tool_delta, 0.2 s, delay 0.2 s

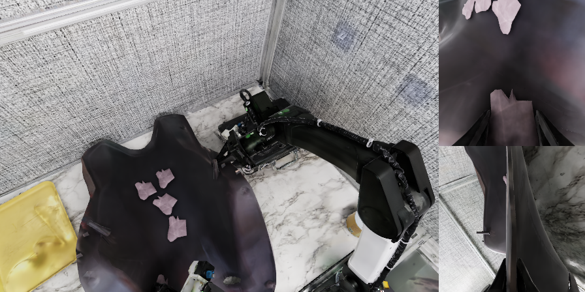R -9 573 300, -83 47 -30, 54 81 -22, 11. L -129 634 2, -47 74 49, 64 66 -38, 50. Camera 752, -1 85 53, 100 1 0

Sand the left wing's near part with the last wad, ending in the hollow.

R500500500500500500490 L463458475509507516461
